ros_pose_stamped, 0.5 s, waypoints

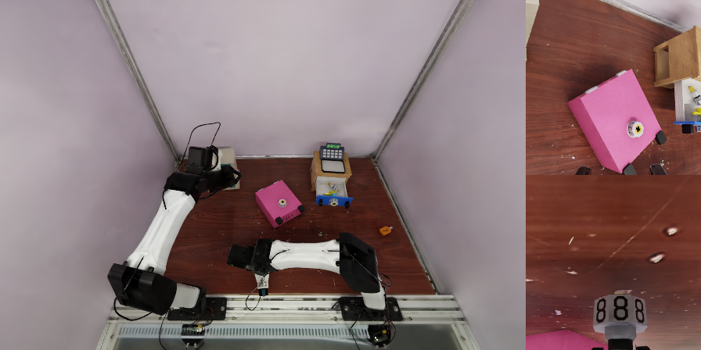R 164 80 59, 44 3 -90, -6 100 0, 17. L 368 174 289, 61 -46 -65, -4 -83 55, 35. Camera -112 59 873, 64 1 -77, 0 -100 -2
right_pose: {position: {x: 0.1639, y: 0.0802, z: 0.0594}, orientation: {x: -0.029, y: 0.973, z: 0.006, w: 0.228}}
right_gripper: {position: 0.0165}
left_pose: {position: {x: 0.3679, y: 0.1737, z: 0.2889}, orientation: {x: 0.904, y: 0.076, z: 0.315, w: 0.280}}
left_gripper: {position: 0.0349}

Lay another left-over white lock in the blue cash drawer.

right_pose: {position: {x: 0.2346, y: -0.0062, z: 0.1444}, orientation: {x: 0.205, y: 0.976, z: 0.057, w: 0.051}}
right_gripper: {position: 0.0000}
left_pose: {position: {x: 0.3684, y: 0.1742, z: 0.2896}, orientation: {x: 0.904, y: 0.070, z: 0.314, w: 0.280}}
left_gripper: {position: 0.0358}
